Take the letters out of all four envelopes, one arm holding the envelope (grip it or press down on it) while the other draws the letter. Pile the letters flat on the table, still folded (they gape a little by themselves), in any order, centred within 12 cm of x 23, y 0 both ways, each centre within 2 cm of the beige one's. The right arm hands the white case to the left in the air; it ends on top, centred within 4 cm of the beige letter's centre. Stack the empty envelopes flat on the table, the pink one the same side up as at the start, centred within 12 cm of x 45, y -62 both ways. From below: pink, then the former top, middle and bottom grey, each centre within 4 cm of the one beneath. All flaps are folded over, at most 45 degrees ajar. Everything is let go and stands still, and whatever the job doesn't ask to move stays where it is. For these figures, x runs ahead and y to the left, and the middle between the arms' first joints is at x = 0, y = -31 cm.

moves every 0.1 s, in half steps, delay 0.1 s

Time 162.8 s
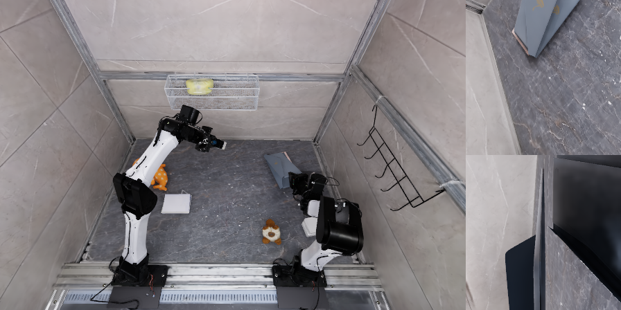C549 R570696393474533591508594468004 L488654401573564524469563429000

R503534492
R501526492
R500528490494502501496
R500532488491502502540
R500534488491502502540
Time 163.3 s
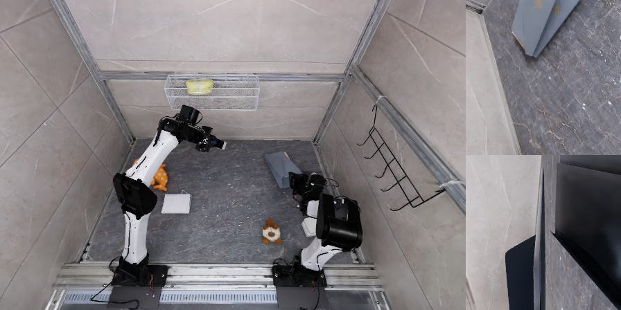C549 R571697393475532591508595469016 L488654401573564524469563429000

R500530490491502502538
R501520494496502501512
R500506498498500502506
hold
hold
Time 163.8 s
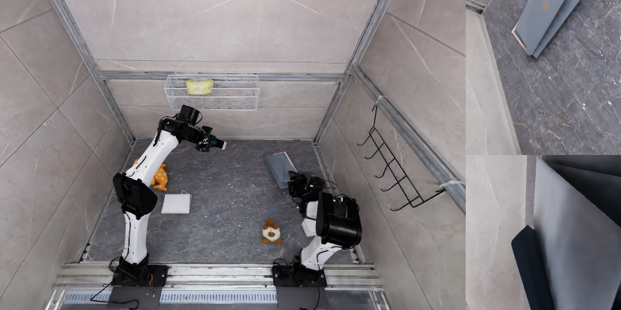C549 R571701392475535590507594466054 L488654401573564524469563429000

hold
R500506500492500499500
R500510502487500495500
R500520502473500493500
R499516508470498488500
R501506506474498489500
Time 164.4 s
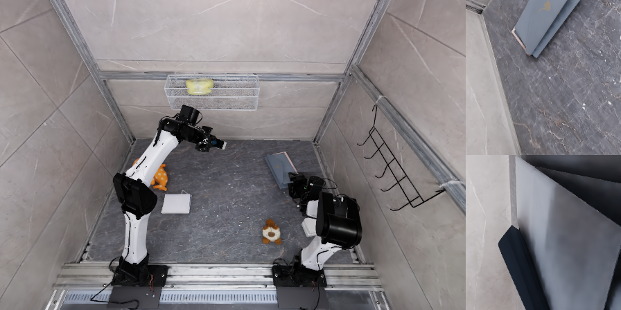C549 R572704392476542587507591458054 L488654401573564524469563429000

R494510501474498489500
R491518496472496489500
R490518498470496488500
R492512501472496489500
R492512499472496489500
